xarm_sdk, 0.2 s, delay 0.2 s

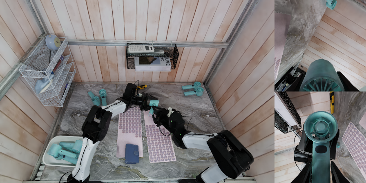R 379 -78 164, 82 55 -18, -27 9 -96, 39. L 443 -95 143, -2 -98 -21, 49 -19 85, 53. Camera -93 48 896, 64 -3 -76, -2 -100 3
right.set_servo_cartesian([378.7, -78.1, 164.3, -100.5, 13.0, -58.3])
right.set_gripper_position(352)
left.set_servo_cartesian([443.4, -95.3, 143.2, 103.7, 28.9, 5.6])
left.set_gripper_position(480)

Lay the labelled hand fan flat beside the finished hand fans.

right.set_servo_cartesian([382.7, -76.3, 162.2, -100.8, 13.8, -58.7])
right.set_gripper_position(0)
left.set_servo_cartesian([443.5, -95.5, 142.1, 103.7, 28.8, 5.6])
left.set_gripper_position(110)
